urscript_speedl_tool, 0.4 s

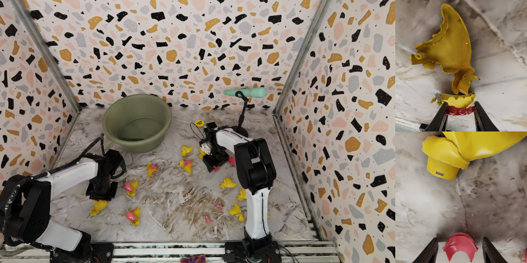R 107 859 515, 0 100 -2, 83 1 55, 53. L -357 840 345, -23 97 -9, 97 23 1, 31. Camera 876, 2 76 65, 100 -3 0

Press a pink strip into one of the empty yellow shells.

speedl(in_tool([0.000, 0.000, 0.000, 0.00, 0.00, 0.00]), a=5) # right
rq_move(105) # right
speedl(in_tool([0.002, -0.014, -0.038, -0.12, 0.02, 0.14]), a=5) # left
rq_move(255) # left
